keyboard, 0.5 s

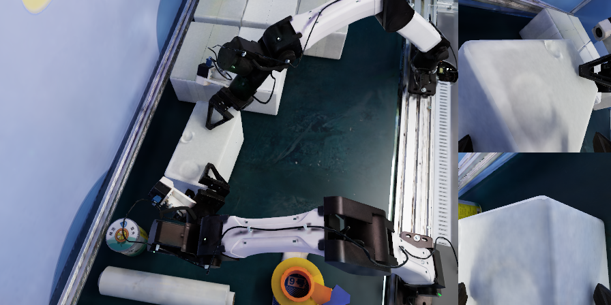R -100 758 466, -62 71 -34, 33 62 71, 96. L -142 753 292, -11 36 93, 61 -71 35, 96. Camera 896, -9 90 43, 100 10 0

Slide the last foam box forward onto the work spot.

R> d15 f2 s3 q2 l1 L> d24 r3 w6 e2 l3
